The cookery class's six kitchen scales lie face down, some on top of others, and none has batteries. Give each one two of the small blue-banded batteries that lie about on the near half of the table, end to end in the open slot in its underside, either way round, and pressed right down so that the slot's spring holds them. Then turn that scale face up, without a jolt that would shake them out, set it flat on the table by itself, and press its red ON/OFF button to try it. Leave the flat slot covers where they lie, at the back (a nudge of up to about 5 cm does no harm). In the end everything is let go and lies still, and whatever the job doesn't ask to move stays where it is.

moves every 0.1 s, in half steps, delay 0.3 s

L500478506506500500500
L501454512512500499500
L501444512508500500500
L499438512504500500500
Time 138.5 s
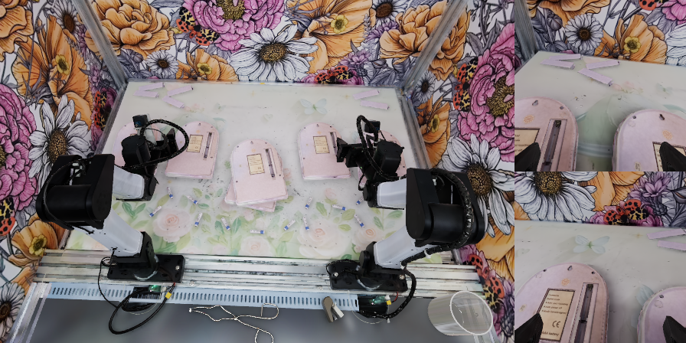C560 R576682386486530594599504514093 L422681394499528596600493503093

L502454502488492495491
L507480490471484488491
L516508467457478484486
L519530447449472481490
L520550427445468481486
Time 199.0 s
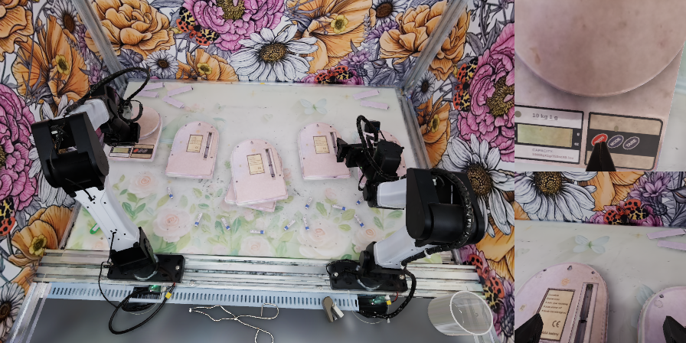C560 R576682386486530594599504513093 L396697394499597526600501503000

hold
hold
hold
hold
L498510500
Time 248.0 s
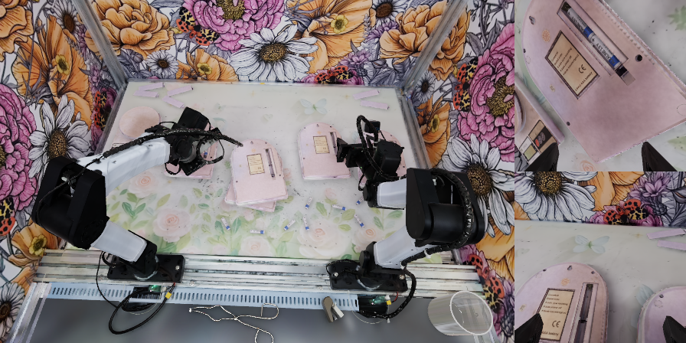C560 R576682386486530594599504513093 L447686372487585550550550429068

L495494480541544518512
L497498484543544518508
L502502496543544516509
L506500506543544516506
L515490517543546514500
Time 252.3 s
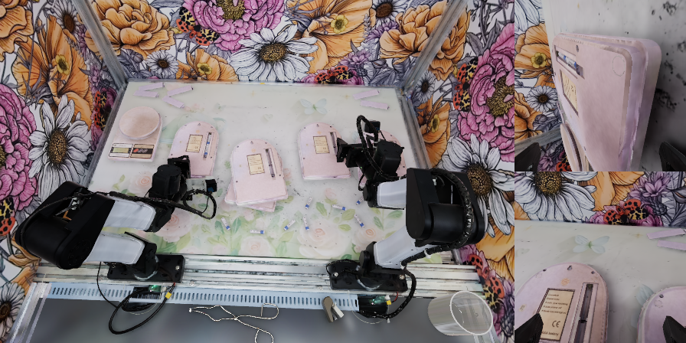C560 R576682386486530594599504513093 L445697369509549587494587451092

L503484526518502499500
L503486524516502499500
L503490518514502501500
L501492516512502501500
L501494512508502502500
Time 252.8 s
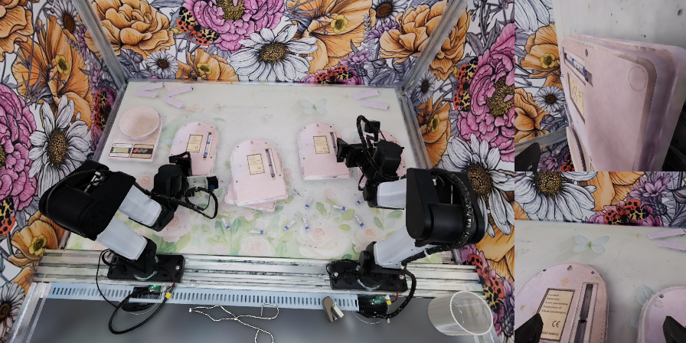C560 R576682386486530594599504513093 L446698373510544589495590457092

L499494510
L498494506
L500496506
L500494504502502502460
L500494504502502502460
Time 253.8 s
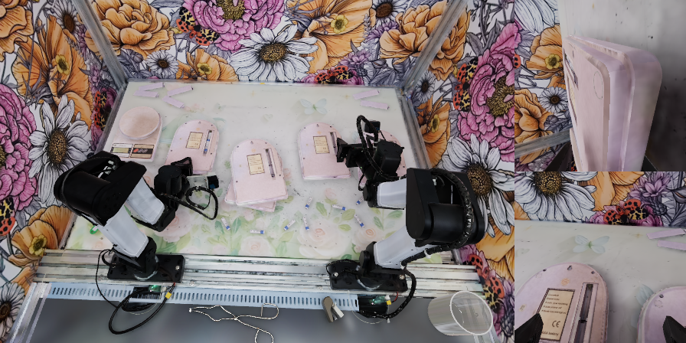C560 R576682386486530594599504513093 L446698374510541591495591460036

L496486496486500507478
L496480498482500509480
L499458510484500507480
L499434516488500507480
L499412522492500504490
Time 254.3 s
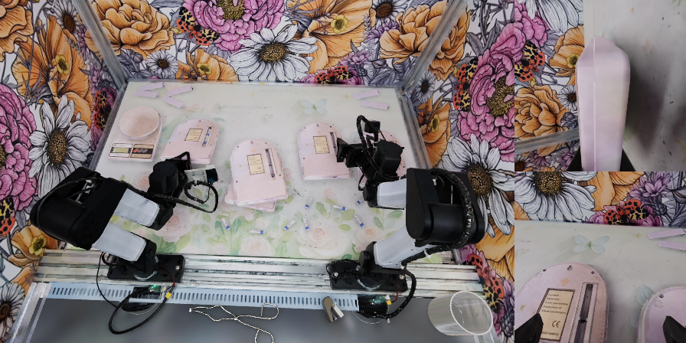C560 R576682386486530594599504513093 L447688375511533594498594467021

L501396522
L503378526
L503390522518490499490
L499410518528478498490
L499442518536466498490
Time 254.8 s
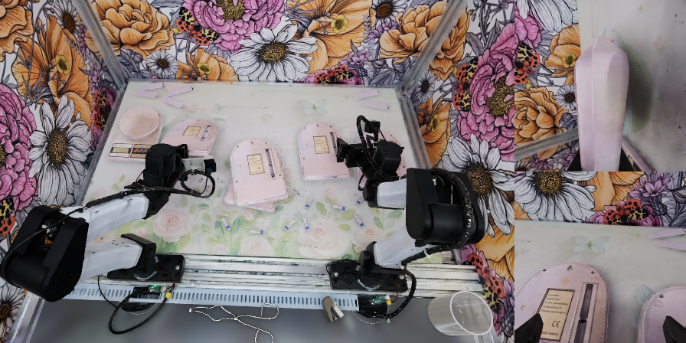C560 R576682386486530594599504513093 L447678377510543589494590457020

L499456524542460496490
L491460527540464494490
L485448527537472488490
L486422529540470458490
L494414528542466430490
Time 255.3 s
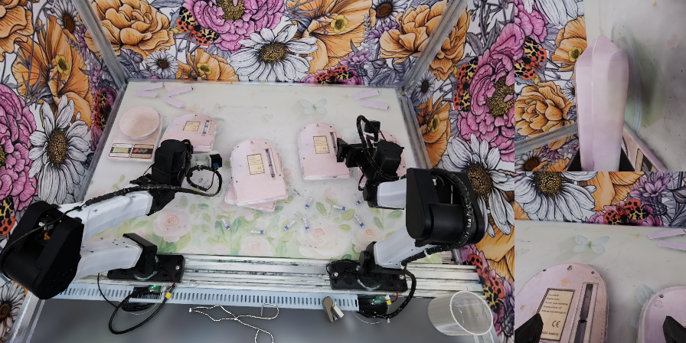C560 R576682386486530594599504513093 L449677377500542591491591459020

L497422524540458394490
L497432520537452370490
L497436518535448348490
L497440518535444336490
L497440518536442330490
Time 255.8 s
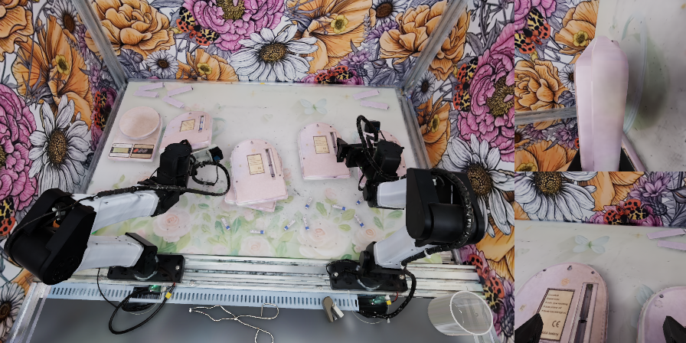C560 R576682386486530594599504513093 L448676379494536593522591466020

L497440516536442326490
L497440516536442324490
L497440516536442324490
L497440516536442322490
L497440516536442322490
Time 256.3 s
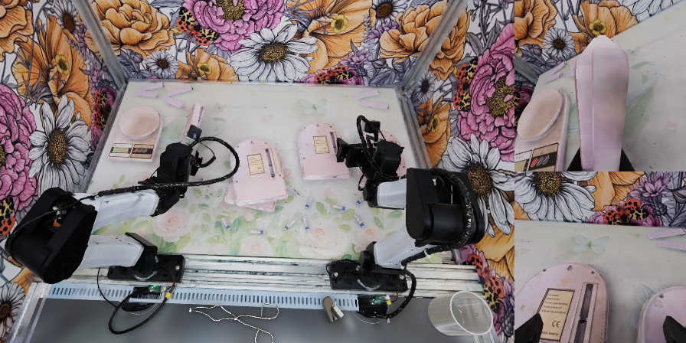C560 R576682386486530594599504513093 L447676379494536593592538491020

L497440516534442326490
L499440516534444330490
L499442516533448344490
L497442516532452358490
L497442516531458380490
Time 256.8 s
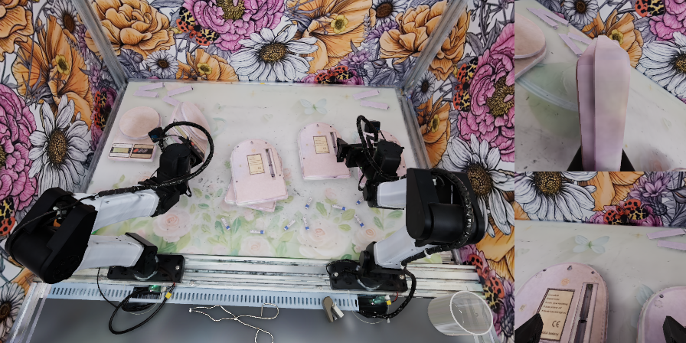C560 R576682386486530594599504513093 L446677379495535593580445525020

L497440516530464398490
L497456516528472428490
L497472516525480454490
L497488514524486473490
L497494514523490481490
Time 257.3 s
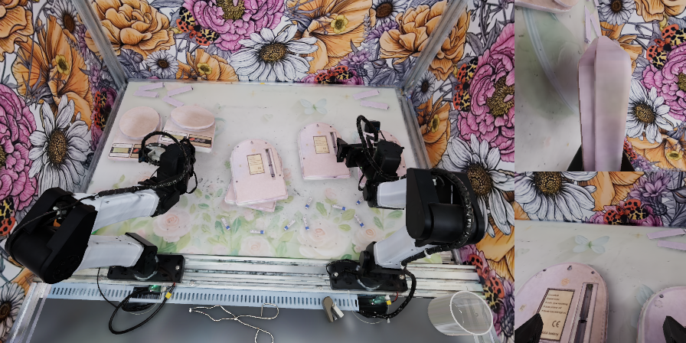C560 R576682386486530594599504513093 L446677379495535594517408535020

L499486516525490485490
L501476522529492484490
L503458524531492484490
L501462522529492486490
L501468518526494491490
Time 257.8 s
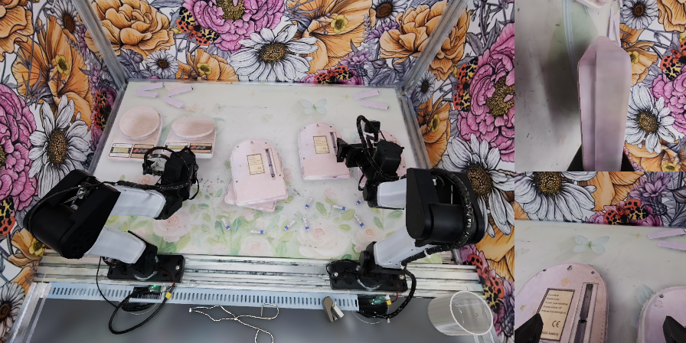C560 R576682386486530594599504513093 L446688378494538592506408538020

L501472516526494491490
L499472514522494493490
L499472514520494493490
L499476512518494495490
L499480512516494495490
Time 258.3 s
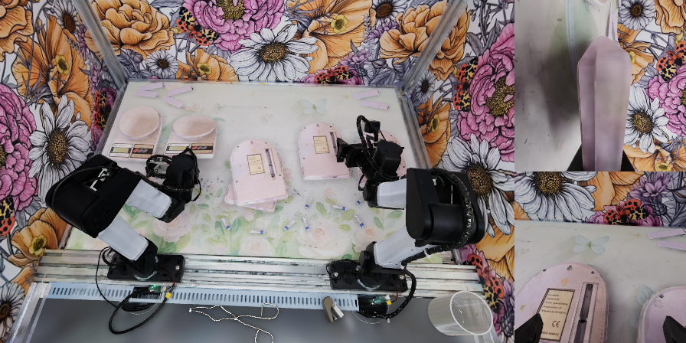C560 R576682386486530594599504513093 L446691379494533594502406533020

L499484510516494495490
L498484508514494497490
L496482506512496497490
L496480506512496497490
L496480506510496497490
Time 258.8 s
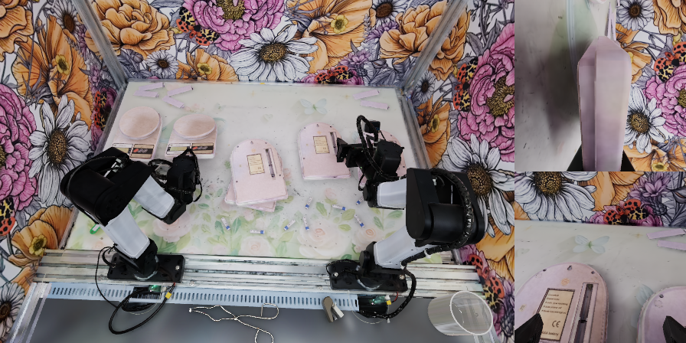C560 R576682386486530594599504513093 L446692380494530595500405530020

L498478506510496497490
L498478506510496499490
L498478506510496499490
L496478506510496499490
L498478506510496499490
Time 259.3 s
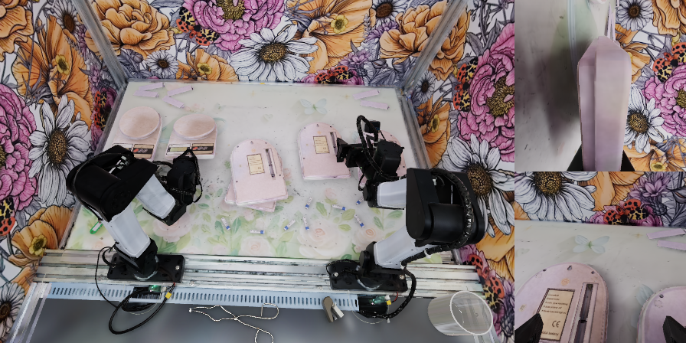C560 R576682386486530594599504513093 L446693380494529595500404529020

L498480506508496498490
L500482506508498498490
L502486506
L504488504
L504492504
L502496502
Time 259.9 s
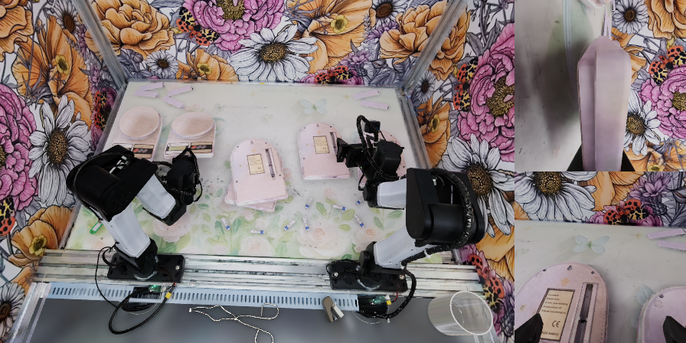C560 R576682386486530594599504513093 L446691380492527596499404527020

L502498502
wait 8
L502502504504500498490
L504506504506500496490
L502516504
L502522500502500498490
L500520500
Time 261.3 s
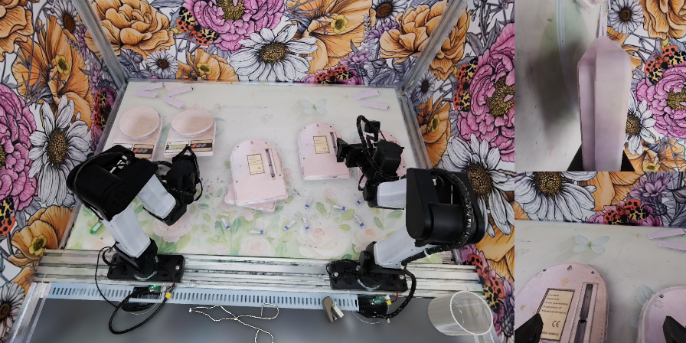C560 R576682386486530594599504513093 L446690381493524597498403524020

L500516498500500500490
L500514498
L500514498
L500516496496500500490
L498518496
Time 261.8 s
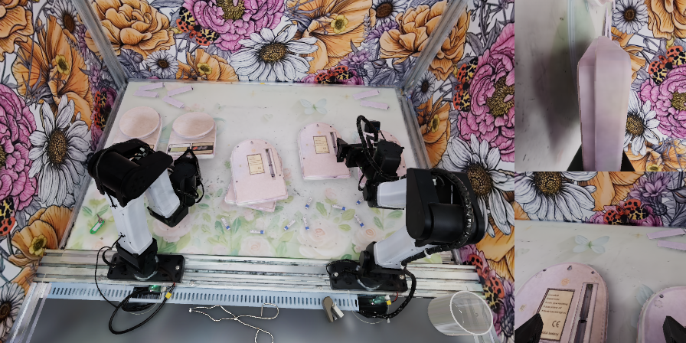C560 R576682386486530594599504513093 L446694381492525597499403525020

L498520496492500502490
L498524498488500503490
L496528498484500503514
L494532498482500503507
L496536498478502503517
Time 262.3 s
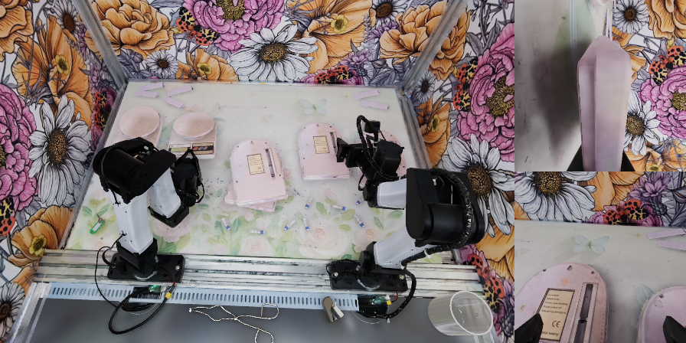C560 R576682386486530594599504513093 L446695382492524597498403524020

L492544498472502506508
L490548499470502506522
L490550499468502506517
L490550497470502506525
L492548496474502503516
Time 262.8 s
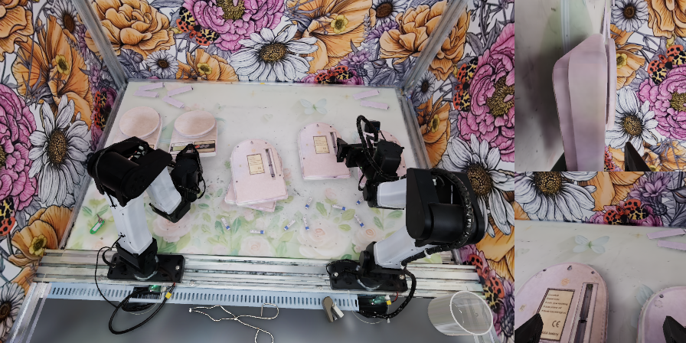C560 R576682386486530594599504513093 L447693385493525597497403525041

L492546494476502503508
L491544488478502503514
L491544486478500503514
L491544484480500505516
L491542482480500505510
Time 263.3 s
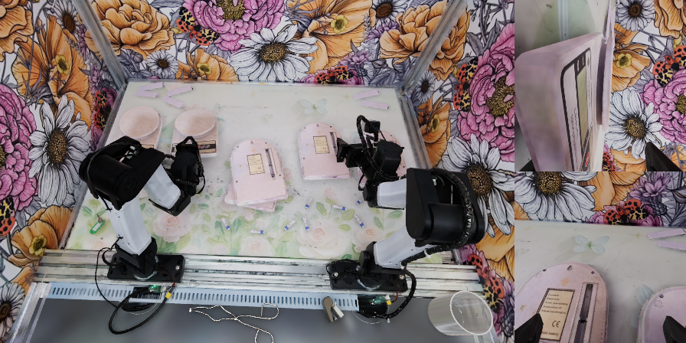C560 R576682386486530594599504513093 L447694387494529596496404528073

L491542482480500505505
L491542482480500505500
L491540482482500505500
L493534484484500505500
L493526486488502505500
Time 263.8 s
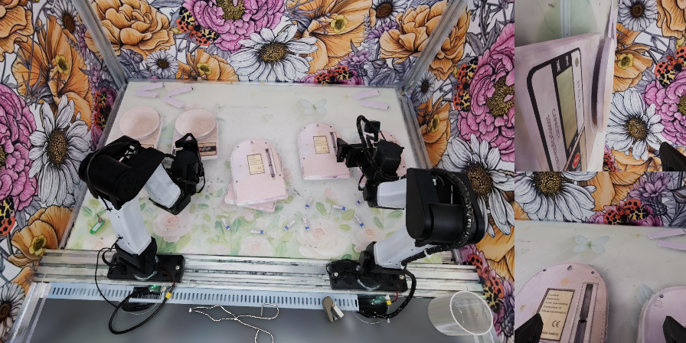C560 R576682386486530594599504513093 L447694388494530595496405530092

L495520488490500505500
L496512492
L498504498
hold
hold
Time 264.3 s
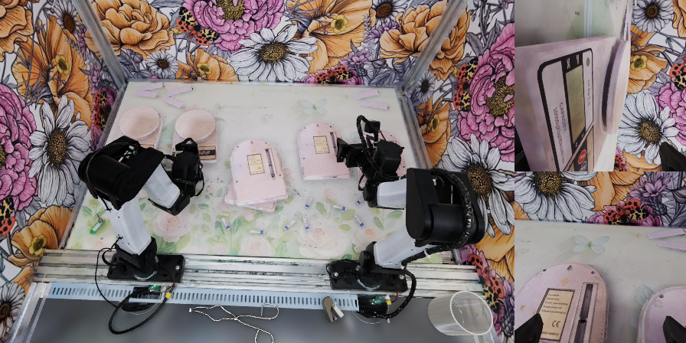C560 R576682386486530594599504513093 L446698386494536593498407536092

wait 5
L500502494
L501502488500500500500
L501506478
L496508468
L498512462496500502500
L498516460492500502500
L496528456482500507500
L493538450474498509500
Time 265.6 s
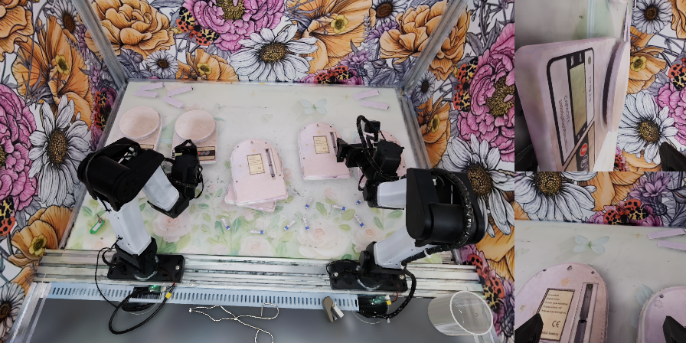C560 R576682386486530594599504513093 L446698383493536593497407536092

L496516462474498503500
L501492474476498497500
L501490484474510505490
L506500492475524515490
L506516492470536528484
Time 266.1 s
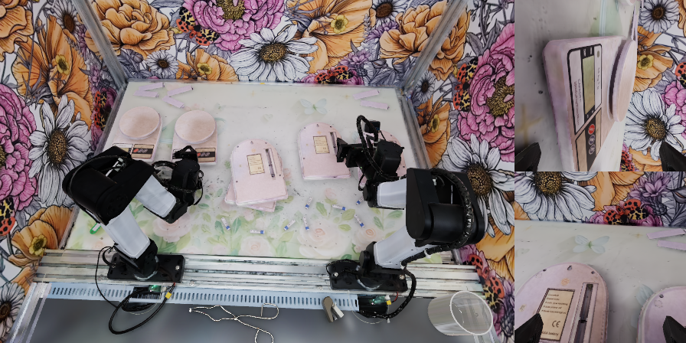C560 R576682386486530594599504513093 L446697377493542590498409542092

L505518490468542534489
L512500497472548534484
L518488503474550532490
L518490505472550534485
L520494505472552534489
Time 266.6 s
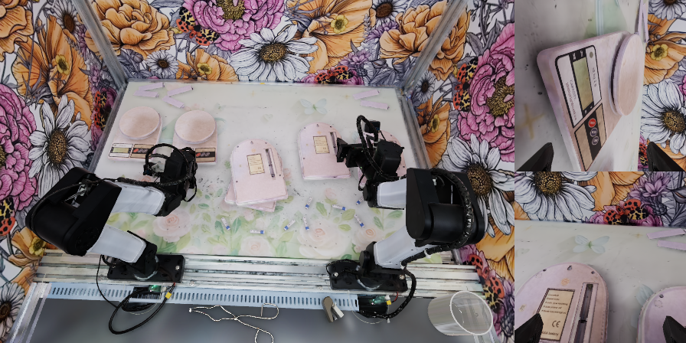C560 R576682386486530594599504513093 L445695376499552585513415552070

L520498505472552534484
L518500505472552534489
L519500509474552534484
L517504511472550534489
L517512511472550534484
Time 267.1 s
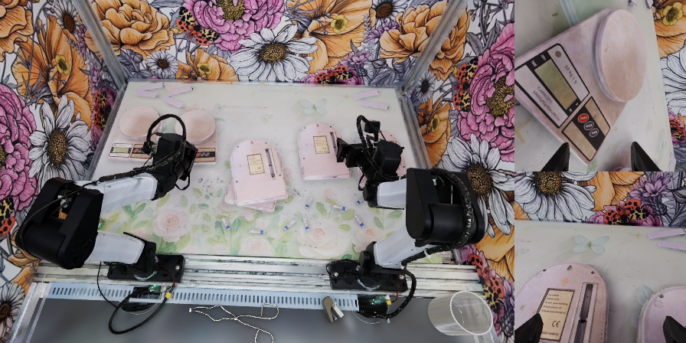C560 R576682386486530594599504513093 L447690379509564577542428555045

L515514511472550532490
L515516511472550532485
L513516513474550532489
L513520511474550532488
L511524509474548532494
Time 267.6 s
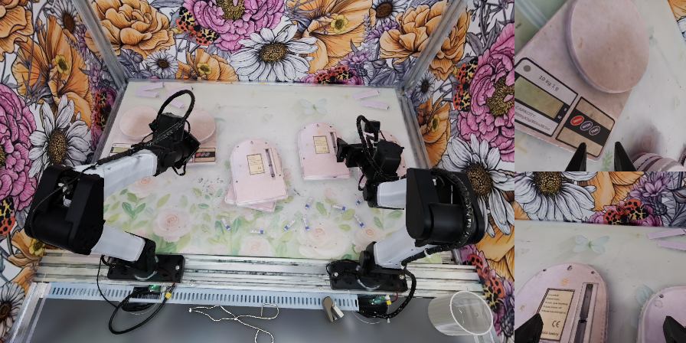C560 R576682386486530594599504513093 L449688384514576564569446548020

L508528506474548530494
L506534502474546530500
L502534496476544527500
L502532492477540525500
L499528490481536521500
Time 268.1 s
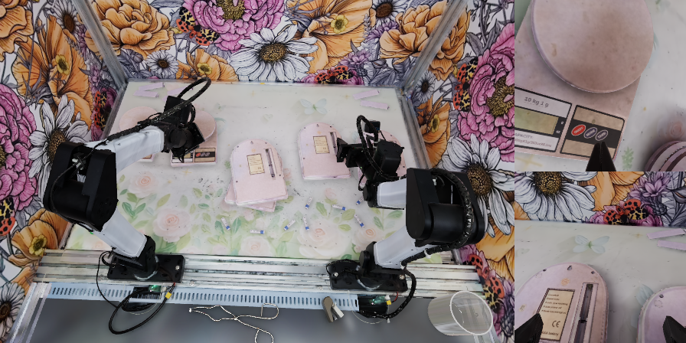C560 R576682386486530594599504513093 L451690389513587547590470531000

L500526492481536523500
L502526494479540525500
L502520498483530519500
L498518496483532523500
L498516492481534525500
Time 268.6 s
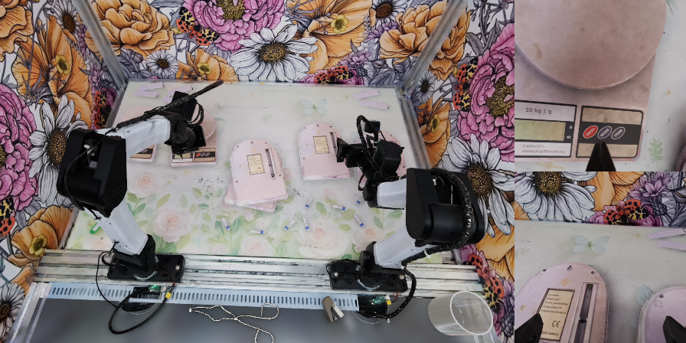C560 R576682386486530594599504513093 L451694388510593536598484514000

L500514494485528521500
L502512494489518515500
L499510490490510509500
L500508496494506504500
L502508500496504502500
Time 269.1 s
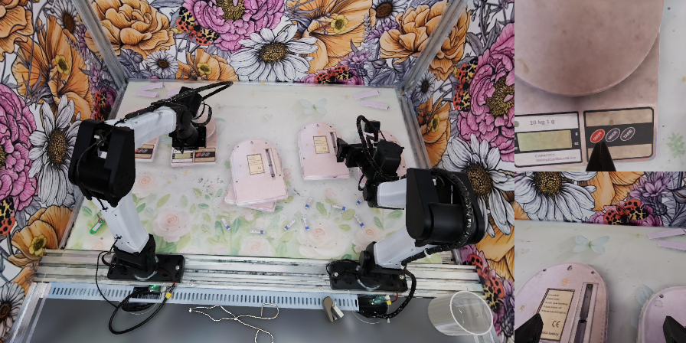C560 R576682386486530594599504513093 L450696389504596528600497497000

L502508500
L502508502
L502504502
hold
hold
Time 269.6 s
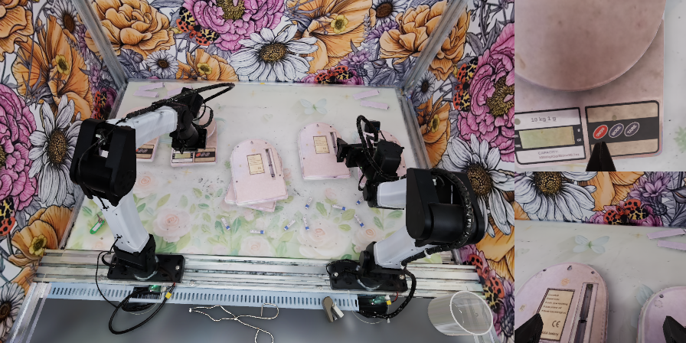C560 R576682386486530594599504513093 L450697388502597525600499494000

hold
L502508500
L502518500
L500526500
L500532500
L498528498
L498526496
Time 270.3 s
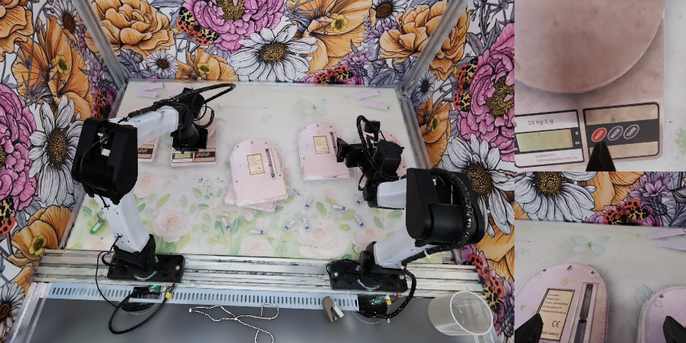C560 R576682386486530594599504513093 L451698388502597524600499494000

L498524496
L498524496
L498524494
L498524492498500500500
L495524490496500502500
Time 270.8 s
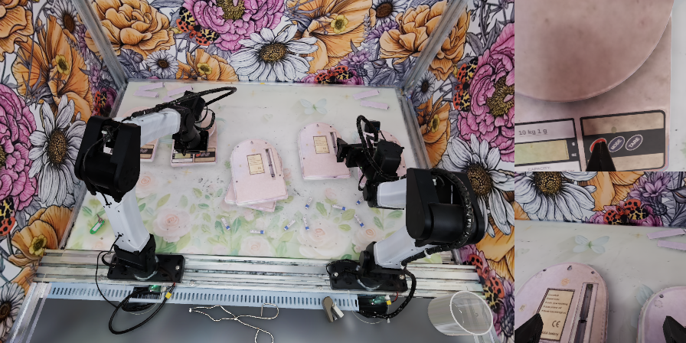C560 R576682386486530594599504513093 L451701389502597525600499494000

L497520490
L497516490
L497512490
L497512490
L497512490
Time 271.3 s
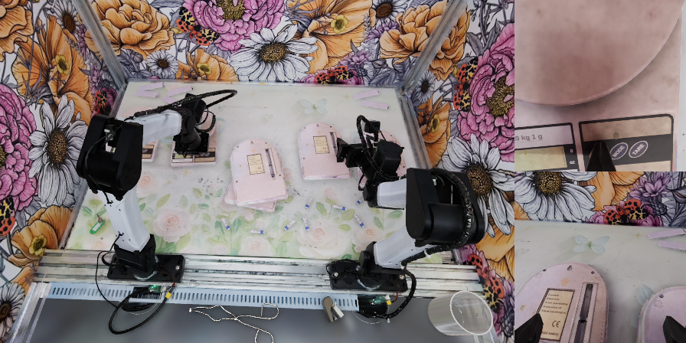C560 R576682386486530594599504513093 L451703388502597524600500494000

L497512490
L498512492
L498512492
R500478506506500500500 L498488494
R501454512512500499500 L498466498500500498500
R501444510508500500500 L498442498
R500438508504500500500 L498420502
R502456498488510503490 L492410500508494498519
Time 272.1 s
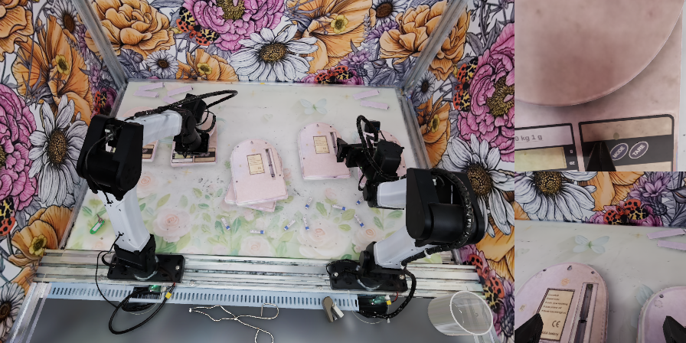C560 R576681386486530594599504513093 L451703388501597524600500494000

R503482490472518508490 L486410495512490497519
R507510476461524510486 L467414480512488497532
R510528463457526512491 L452416471512486499520
R516540457459526512495 L444422467510486499510
R515542453461526510490 L436426462508486500520
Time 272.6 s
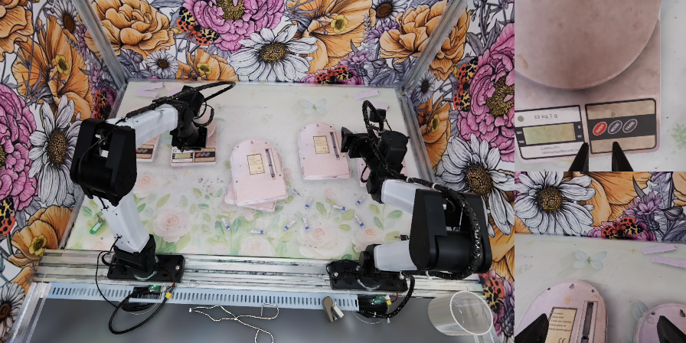C560 R575670387490531595599505509080 L450692387501597526600500494027

R515538451465524510490 L434430458508488502519
R513530449469524510495 L433432454506488502510
R512520459476520507500 L448446463506492502500
R512520459476520507490 L448446463506492502519
R512522459476520507490 L443448457504494502519
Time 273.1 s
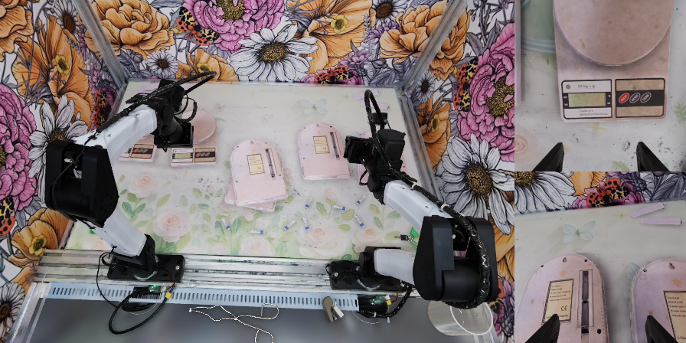C560 R577675379499549587599511495066 L440681381500595531600500501056

R511520453474522507495 L435440452506492502510
R510512463480518505500 L448446461506494500500
R510514461478518505491 L452448459506496500518
R512518459476520507491 L449450455504496500518
R511522453474522507495 L441444451506494498509
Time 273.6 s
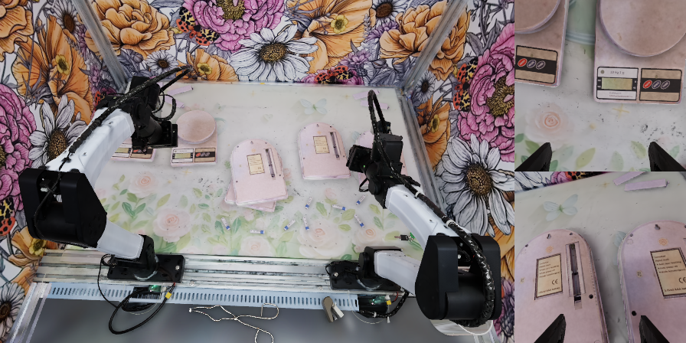C560 R579680371506561579598513482057 L429671375497594535600501508075

R508514461480518505500 L456448460506496498500
R509520451476522505490 L456454458508496498500
R513526441470526508490 L449460457512496497500
R513522451474522507495 L458466464512496495500
R515528443470526508491 L479492475510500497500
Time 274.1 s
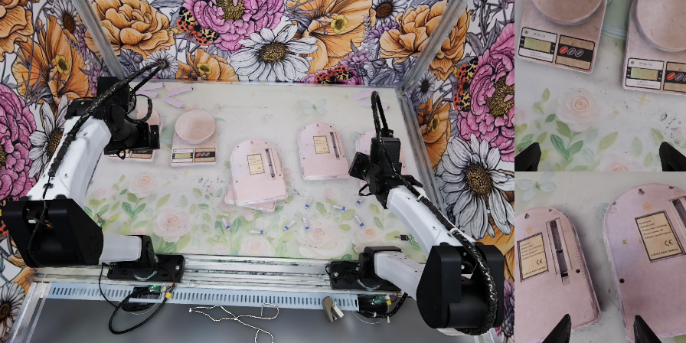C560 R580684364511572569595514471046 L418664367493593536599502514092

R514534435466528508491 L501520490504506496500
R513526447474524505495 L508524498504506496500
R513528449472524506500 L506502506508504496500
R513530453472522506500 L505484514512502497500
R513532453472522506500 L505480512512502497500
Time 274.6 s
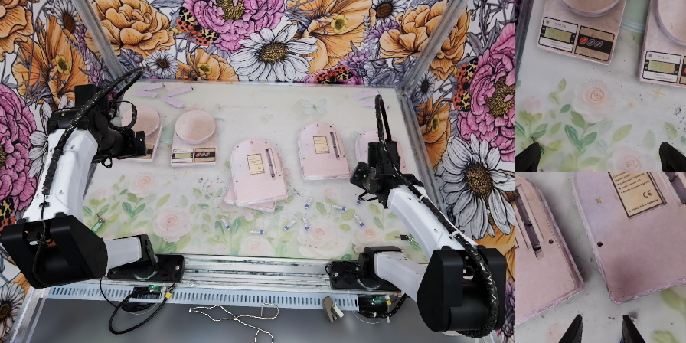C560 R582690354515583554589513456031 L411664361492593536599502517092

R510524463478518503500 L503482510512502497500
R509522473478518503500 L502482508510500497500
R509522481478518503500 L502484508510500497500
R509522485478518501500 L502488506506500498500
R507518488482518501500 L502492504
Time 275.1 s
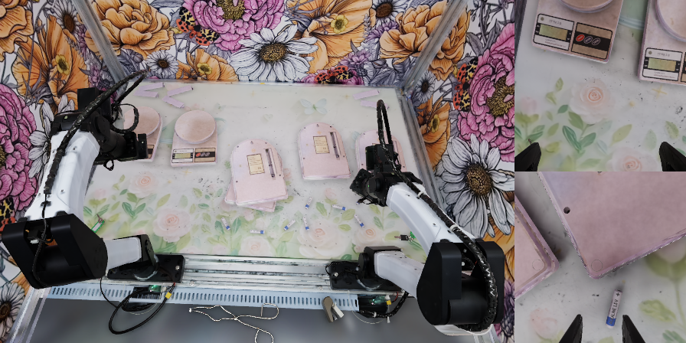C560 R582695348516590541584510446031 L411665362493593537599502516092

R507516490484516501500 L500494502
R507516490478520503500 L498494502
R507516490472522504500 L498494502
R507512488472522504500 L498496502
R505508484478516503500 L498496500
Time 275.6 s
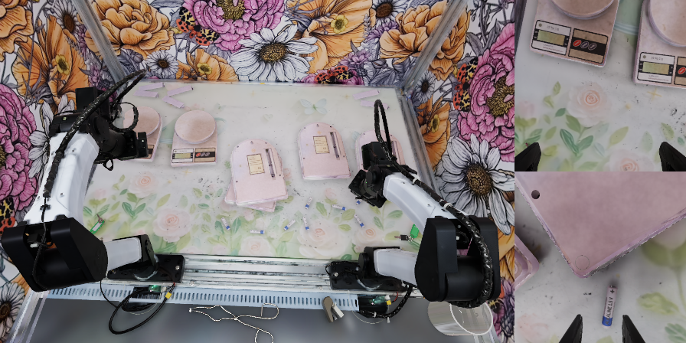C560 R582700346516594529579506438031 L412664362494592540599500515092

R505504480484512501500
R503502480488508501500
R503500482490506501500
R503500484492504500500
R503500486492502500500
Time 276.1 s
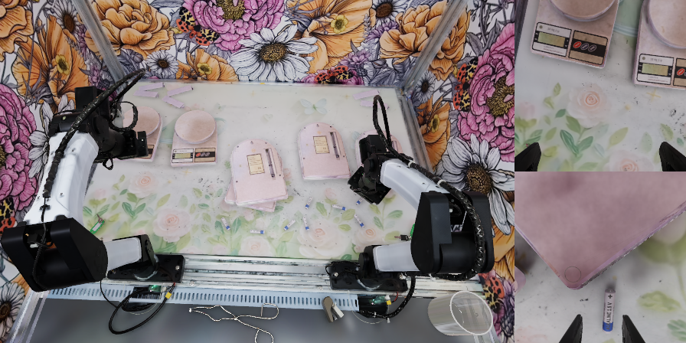C560 R583701347516597519573501431031 L412663362494591540599500515092

R501500488494502500500
R502500492
R500500494
hold
hold
